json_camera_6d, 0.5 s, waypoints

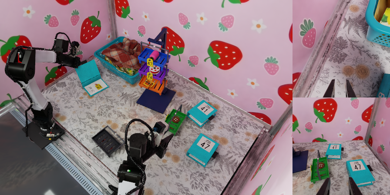R 87 147 924, 71 -41 57, 69 54 -48, 29. L -414 -211 1407, 26 -1 97, 93 27 -25, 17. Camera 1025, -1 -65 -76
{"right": {"position": [0.087, 0.147, 0.924], "rotation": [0.115, -0.733, -0.670, 0.691, 0.543, -0.476], "gripper": 0.029}, "left": {"position": [-0.414, -0.211, 1.407], "rotation": [0.258, -0.963, -0.077, 0.930, 0.270, -0.249], "gripper": 0.017}}

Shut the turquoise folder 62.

{"right": {"position": [0.087, 0.147, 0.924], "rotation": [0.121, -0.733, -0.670, 0.684, 0.550, -0.478], "gripper": 0.030}, "left": {"position": [-0.367, -0.202, 1.341], "rotation": [0.237, -0.967, -0.098, 0.940, 0.254, -0.227], "gripper": 0.016}}
